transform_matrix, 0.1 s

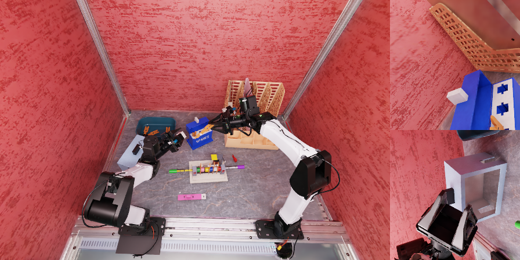R 379 4 282, 14 90 -42, -19 -40 -90, 25. L 373 149 225, 76 -65 -4, -54 -58 -61, 35. Camera -135 86 872, 63 0 -77, 2 -100 2
right matrix: 0.972 -0.189 0.136 0.379 -0.203 -0.397 0.895 0.004 -0.116 -0.898 -0.424 0.282; gripper: 0.025
left matrix: -0.374 -0.536 0.757 0.373 -0.484 -0.584 -0.652 0.149 0.791 -0.610 -0.041 0.225; gripper: 0.035

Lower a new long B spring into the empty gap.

right matrix: 0.959 -0.270 0.091 0.374 -0.180 -0.327 0.928 0.005 -0.220 -0.906 -0.362 0.269; gripper: 0.019
left matrix: -0.629 -0.440 0.641 0.334 -0.463 -0.450 -0.763 0.133 0.625 -0.777 0.079 0.251; gripper: 0.036
